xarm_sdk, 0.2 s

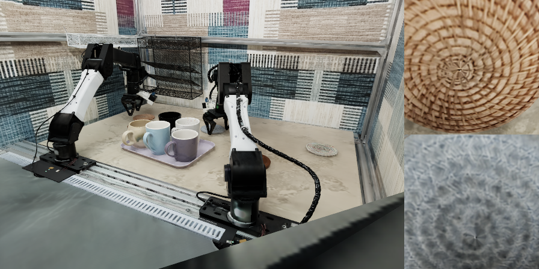R 472 -35 14, 8 17 -98, 90 -43 0, 93. L 458 418 40, -5 4 -100, -94 -35 3, 93. Camera -446 -425 395, 82 42 -38, 46 -89 0
right.set_servo_cartesian([471.6, -35.2, 13.8, -180.0, -10.6, 64.4])
right.set_gripper_position(850)
left.set_servo_cartesian([457.7, 418.1, 40.2, 178.2, 3.1, -69.8])
left.set_gripper_position(850)

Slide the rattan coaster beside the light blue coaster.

left.set_servo_cartesian([462.2, 426.7, 18.6, 179.3, 5.9, -68.6])
